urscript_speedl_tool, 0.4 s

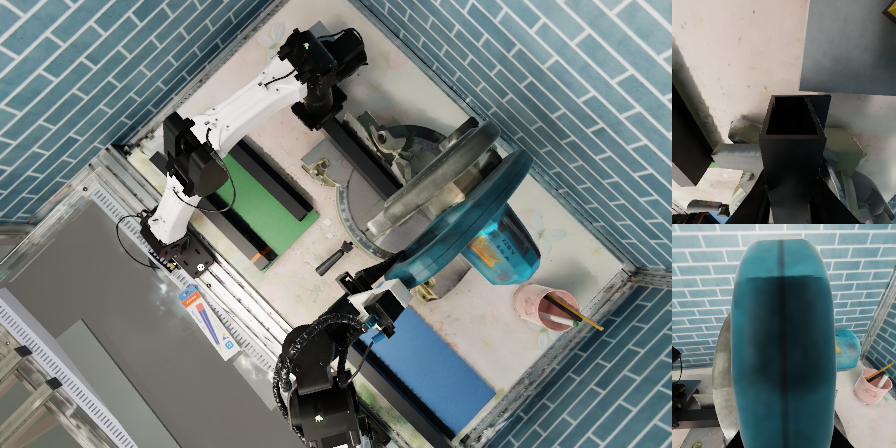R 98 515 -36, 75 14 64, 65 1 -76, 30. L -33 794 273, 5 100 -6, 74 1 67, 30. Camera 909, 0 100 5, 100 0 0

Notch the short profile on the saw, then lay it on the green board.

speedl(in_tool([0.112, -0.002, 0.068, 0.00, -0.07, 0.00]), a=5) # right
rq_move(212) # right
speedl(in_tool([0.000, 0.000, 0.000, 0.00, 0.00, 0.00]), a=5) # left
rq_move(255) # left
